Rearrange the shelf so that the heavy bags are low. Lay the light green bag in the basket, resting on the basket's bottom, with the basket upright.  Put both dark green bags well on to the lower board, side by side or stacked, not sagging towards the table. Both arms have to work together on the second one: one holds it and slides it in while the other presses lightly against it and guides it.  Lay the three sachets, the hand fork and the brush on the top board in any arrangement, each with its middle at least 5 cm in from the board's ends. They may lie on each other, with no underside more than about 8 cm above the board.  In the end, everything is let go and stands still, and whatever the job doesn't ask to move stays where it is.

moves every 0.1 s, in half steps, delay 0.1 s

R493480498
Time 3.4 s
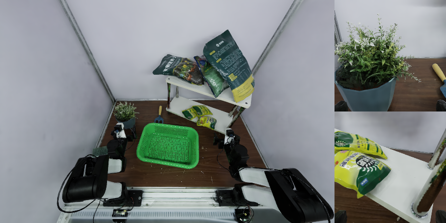C550 R590669346504516599599486499094 L434660356502501600600498498095

R486458496
R473418494503500500492
R463394498500502500492
R462392497493504498490
R466404493485506498494
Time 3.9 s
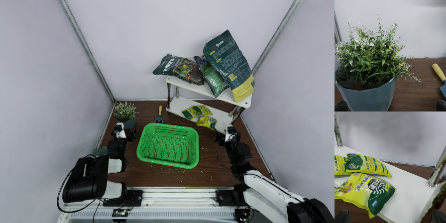C550 R583649345500507600599487501084 L434660356502501600600498498095

R471416491481512493491
R472416493482514489494
R476406497490520480493
R482394500496526471500
R488388508502534458500
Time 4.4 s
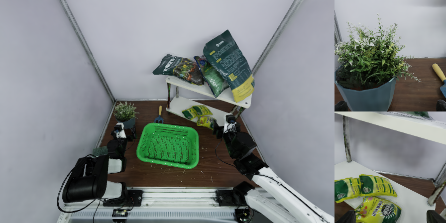C550 R573627345504511599598480498072 L434660356502501600600498498095

R494382511508538449500
R502386514510544442500
R506388513510548440500
R509386513513548440500
R511384512513548443500
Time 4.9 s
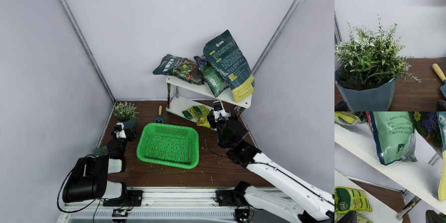C550 R567610350525502597582446480072 L434660356502501600600498498095

R511384509511548444500
R508382506508548447500
R507394499508542455500
R509408495506536465500
R512432486507524481500
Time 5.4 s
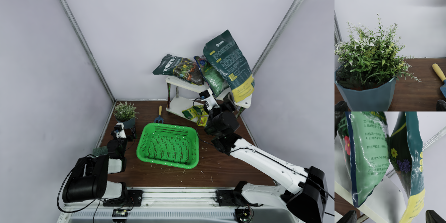C550 R566595355547487587550422461072 L434660356502501600600498498095

R514450485506514492500
R511464485506506500500
R505472490505502503500
R500476492505500503500
R500476492507500505500
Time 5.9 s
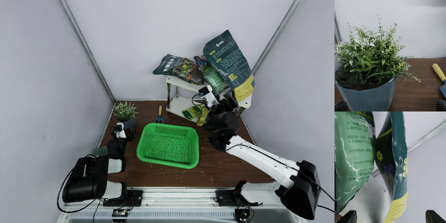C550 R567591354551484584543420458072 L434660356502501600600498498095

R500480494505500503500
R500488497
hold
hold
hold
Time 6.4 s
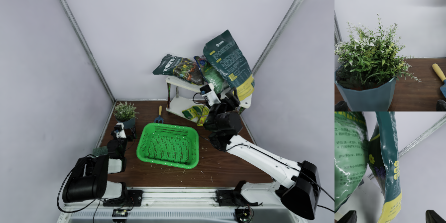C550 R568588353551482584545422456072 L434660356502501600600498498095

R499504501
R499504501
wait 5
R506500513499500501500
R517498525497502503500
R536492549496506504500
R550486565494508505500
R554486578491506505500
R547492582490502504500
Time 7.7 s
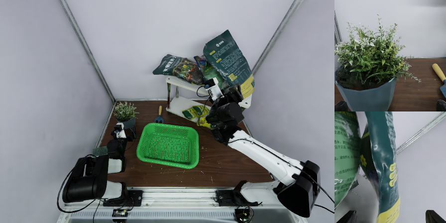C550 R576585361558485580544423454072 L434660356502501600600498498095

R537500577491498502500
R530508570493494501500
R520510555494492500500
R516504542497494500500
R509496525501494501500
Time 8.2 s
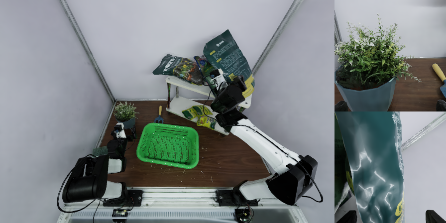C550 R582586372559490580544421457072 L434660356502501600600498498095

R505494514
R505494509503496503479
R508494509503498503479
R511490509504498504460
R517482507507500505465
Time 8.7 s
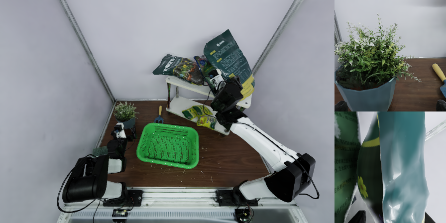C550 R582588375557492582545420461047 L434660356502501600600498498095

R519476507508502503460
R514474506507500502463
R515472505511500503464
R515472502511498503464
R514472501511498503490 L514482495
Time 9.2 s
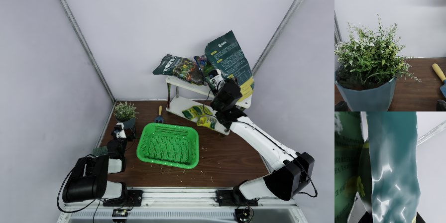C550 R582588375557493581544419462036 L434660356502501600600498498095

R514472501511498503490 L528464489
R514472501511498503490 L551430479
R511472501511500503490 L564410472
R507464493510500502490 L569410473493496498500
R505456485510500499490 L563416478487492498500
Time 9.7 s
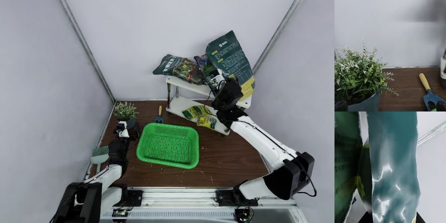C550 R584589377557493581544418462036 L447643351508493599600498492095

R507438475509498495490 L567434488482492495500
R506418465506498489490 L571444495482494492500
R506394449498488480490 L577446508484498485495
R501372435493476477490 L581438516491502478495
R500354416490464474490 L589434527496508471492
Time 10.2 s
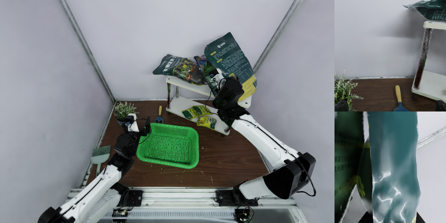C550 R584586377555497584537411472036 L467626350513496599599490486090

R501342400490458471490 L596432532500512465495
R513350383492456470490 L603428539504518456492
R521368374492458467490 L608422543506524449494
R534400367493464468490 L611414546506528444491
R541424366497470470490 L615406544507532439494
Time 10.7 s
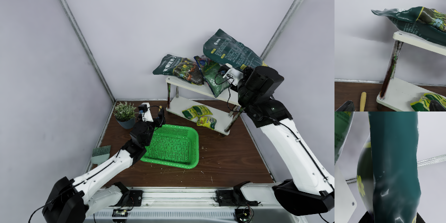C550 R587568362532504595526404495036 L489618358524495597592468475078

R545440365504474475490 L622404543507538439492
R548442365512476478490 L627408542505542439494
R548440365519478480490 L630410539503544441492
R544440369521478478490 L631412538500546441494
R538438377522476477490 L631414535499548442492
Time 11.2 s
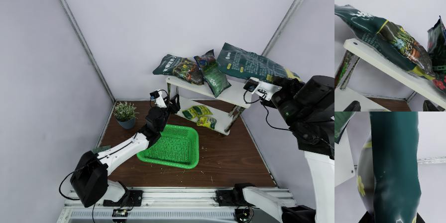C550 R602568339523512597518402508036 L513604370541484590568440458065

R527438387525472474490 L628418535495550443494
R506436405526468472490 L613428527494546452494
R481432423527462467490 L599438521492542459500
R448430458526458466490 L566462508494530473500
R427432485525456464490 L540482499495520486500
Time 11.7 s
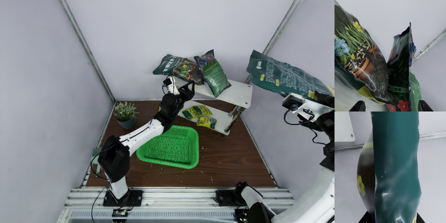C550 R619568319527511596522403505036 L532592377554471579536423447057

R424436499522460464490 L520496495496512496500
R441438497522472464490 L516496497499508499500
R461440492522486464490 L514496498500506500500
R474440492522494464490 L513494496
R482442492520498466490 L511496498
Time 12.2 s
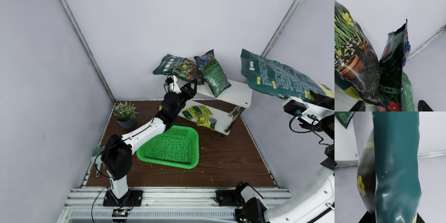C550 R611566320510508599519402506036 L534592377556471578532421448057

R490446495519498470490 L509498498
R500456500515500475490 L506502500
R507464502514502482490
R510472502511504488490
R510480502508504490490
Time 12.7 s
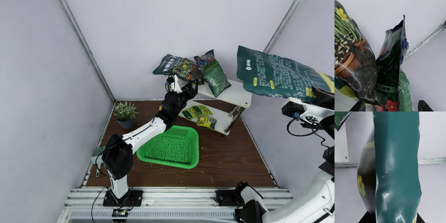C550 R608561319508501600508400500036 L535592377557472577532421447057

R508488503504504496490 L499496499
R508496503
R507498502
R506498500
R504498499
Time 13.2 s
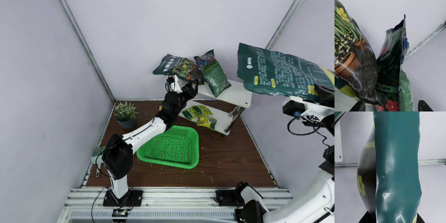C550 R609560319508499600506400498036 L535592377557472577532421447057

hold
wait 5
R497496500
R497496500
R499496499 L505492512
R499496499 L513486521501498501500
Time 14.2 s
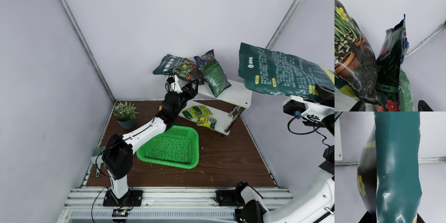C550 R610560319510499600507400498036 L535591377557471577532421447057

R497496500 L526480541501494501500
R496496498 L538488557498492504500
R496496498 L545498567495492507500
R497496500 L547508570492492510500
R497496500 L542516565491494511500
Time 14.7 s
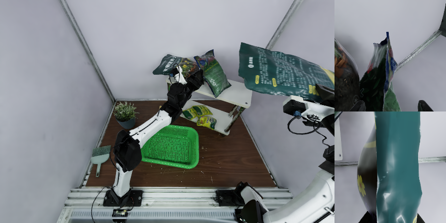C550 R610560319510499600507400498035 L542581386554465577531423444057

R497496500 L537520559491496511500
R499496499 L527528548491496511500
L521532541490496509500
L514538530490498509500
L507536523491498508500
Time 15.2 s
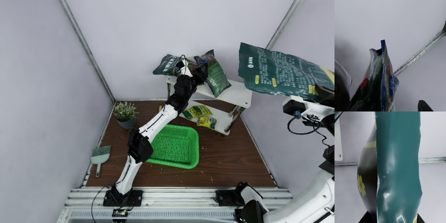C550 R609560319510499600507400498035 L547579392554467577532423445057

L505534520491498508471
L505528520494498505471
L505522520496498504460
L506512513499500501470
L507512510499500501478
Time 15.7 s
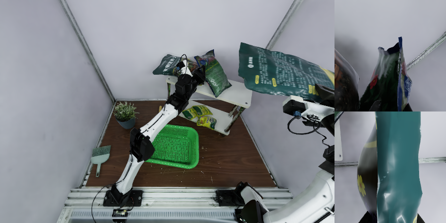C550 R609560319510499600507400498035 L547581394554471579535422447022

L505512509499500501479
L505514509499500501479
L504512507
L504512507
L504512507
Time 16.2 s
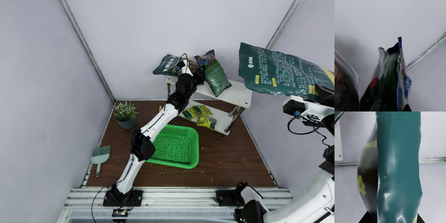C550 R610560319510499600507400498035 L548581395554471579535422448022

L501506501499502499490
L499498496497502494490
L495484486496504490490
L490472477495506486490
L481458458492508483490
L472442442491508481490
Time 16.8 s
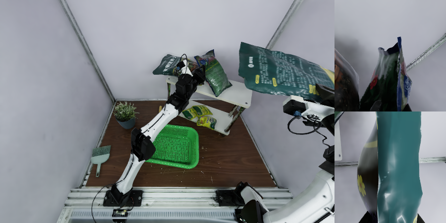C550 R609560319510499600506400498035 L547582395553470580534421448022

L462430419489510485490
L454418401491510487490
L443406392492508485490
L435396389495506486490
L434390400500504482490
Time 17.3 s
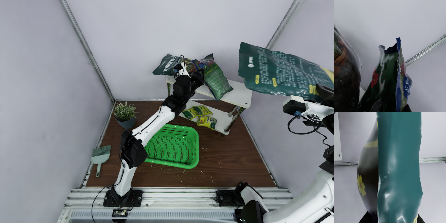C550 R609560319510499600506400498035 L544582384556481581534417457021

L434386412504502480490
L440386430508500476490
L445388445513500475490
L449390452514498474490
L451390455517498474490
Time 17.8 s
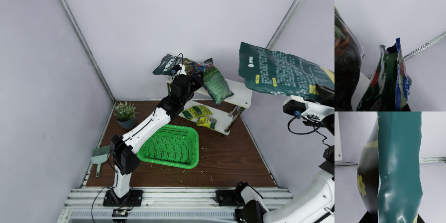C550 R609560319510499600506400498035 L542581379557487581536415461021

L449390455517498474490
L451388455517500474490
L453390456517500474490
L454392461518500475490
L459398467518500475490
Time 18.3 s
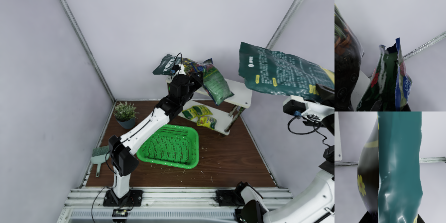C550 R609560319510499600506400498035 L540578376557487581535415461021

L469414474517500477490
L482440483514500482490
L495466497511500488490
L501488504506498495490
L505500506
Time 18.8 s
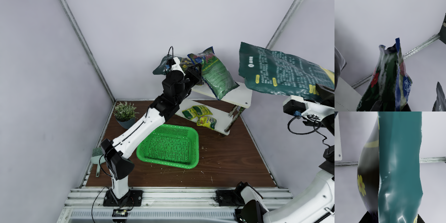C550 R609560319510499600506400498035 L536567372556476579526414455021

L507504505
L507506507
L507508507
L507508507
L507508507
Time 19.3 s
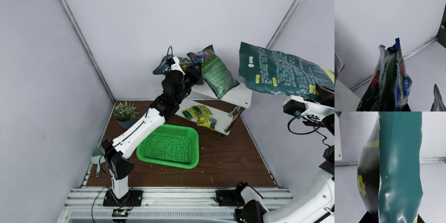C550 R609560319510499600506400498035 L535566372555475580526415455021

L507508507
L507510505
L505508503
L501504501
hold
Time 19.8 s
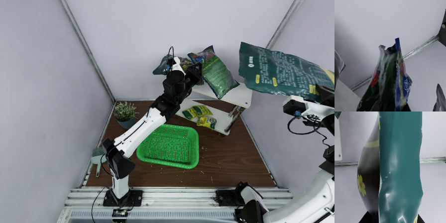C550 R609560319510499600506400498035 L536567373555475580527415455021

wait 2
L487504485495500507490
L475508472489500515490
L450516448477498529490
L425522422468498542490
L405520400465498551490
L398524390463500555490
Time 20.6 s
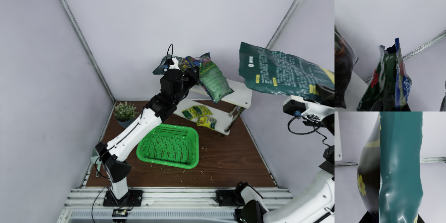C550 R609560319510499600506400498035 L529569366557492582540415465020

L408548392470506565490
L419574398476512575490
L441604410490520584490
L456622421501526588490
L474630432511532587490
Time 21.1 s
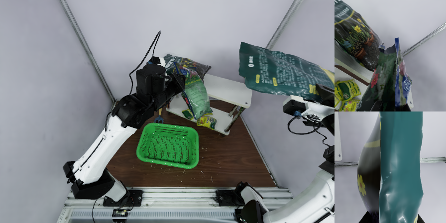C550 R609560319510499600506400498035 L514572349557517580566433466020

L483630442520536585490
L490618447526540579490
L490606447533544575490
L489590446539546570490
L487580444545546565490
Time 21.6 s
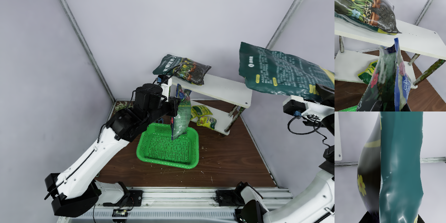C550 R609560319510499600506400498035 L512594340561535571579474445020

L489572443549546563490
L489572446552544564490
L489574448553544565490
L490580447553544565490
L490582447553542565490
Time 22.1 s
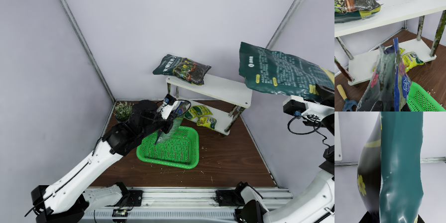C550 R609560319510499600506400498035 L509606332565538566565518426020

L489584446556540565490
L487584447557540567490
L483584451560538567490
L479596459560534567490
L479608462559532565490
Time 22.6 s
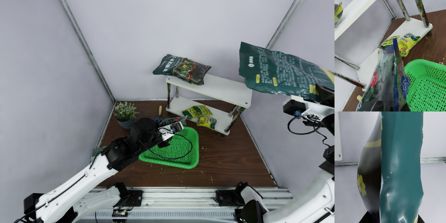C550 R609560319510499600506400498035 L507620321568539562534558426020

L482618474547524555490
L485622484535518541490
L488602495524510530490
L490582501519506521490
L493546501515504514490
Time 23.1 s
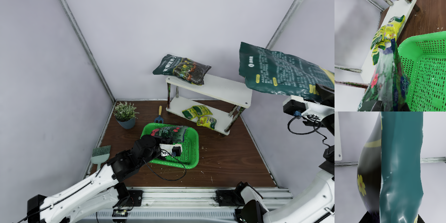C550 R609560319510499600506400498035 L506640317566543561513574433019

L493524501514504509490
L492514500512502511490
L490518498511502512490
L487526498508502515490
L488530495506502516490
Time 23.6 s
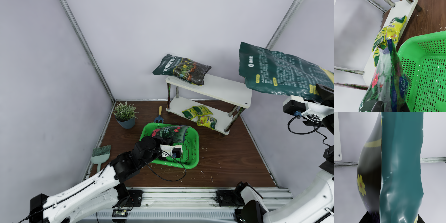C550 R609560319510499600506400498035 L506639318568539562514576437019

L488530495503502516490
L492522497502500511490
L495516497500500508490
L495512497
L496510498
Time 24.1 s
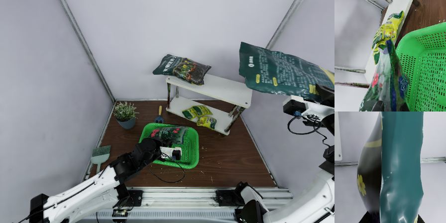C550 R609560319510499600506400498035 L505642317566541563510579439019

L496510498
L497508500
L499506499
hold
hold
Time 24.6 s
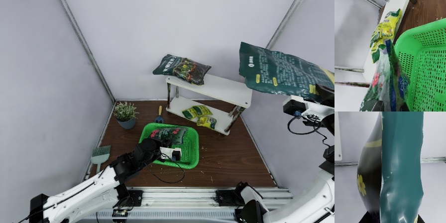C550 R609560319510499600506400498035 L505643317565543563508578438018

hold
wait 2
L501512499501500501490
L501524499
L504544496504498507490
L507552496507498507490
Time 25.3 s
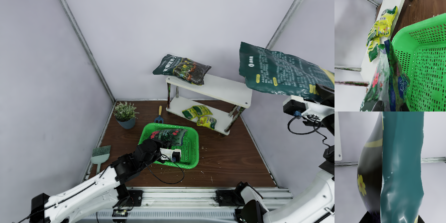C550 R609560319510499600506400498035 L504648316563546562506577437018

L511554498511496509490
L511556503512496508490
L518552511509496516490
L525548515507496523490
L533534519504498529490
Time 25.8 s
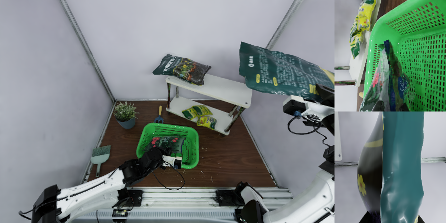C550 R609560319510499600506400498035 L506664314558553562496577437018

L537520520503498530490
L534500523500498524490
L526498520500498521490
L509500513499498517490
L500504508501498516490
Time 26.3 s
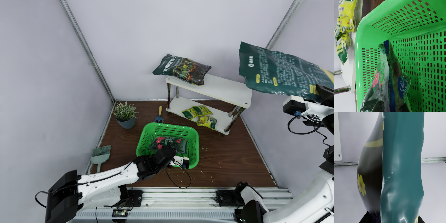C550 R609560319510499600506400498035 L512667316552561560486576436018

L488504495501498513528
L484500485502498511528
L487498485501496510523
L484506491497496508500
L483518496492494510500
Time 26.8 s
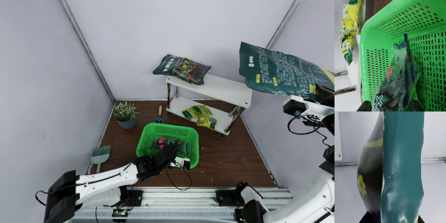C550 R609560319510499600506400498035 L512664314552558563485578440045

L483524496491496511500
L479516489489496512500
L474506480489496512500
L462486467491494511500
L450474456490494509500
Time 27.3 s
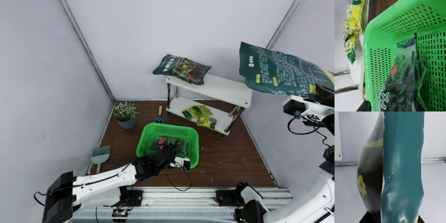C550 R609560319510499600506400498035 L512659314552556565487580441045

L433468453483484502500
L419470457475474496500
L408462475466456480500
L401456489461444465500
L401452500457438452500
